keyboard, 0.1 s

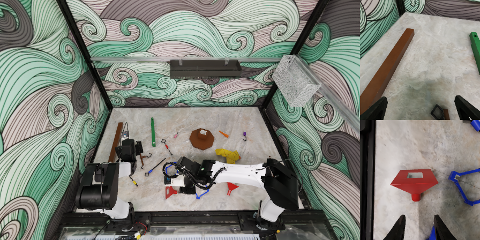R 6 816 271, -43 90 0, -5 -2 100, 39. L -289 809 506, -31 51 80, 94 4 34, 93. Camera 876, 0 76 65, 100 -1 0

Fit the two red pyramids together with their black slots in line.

R> a1 x1
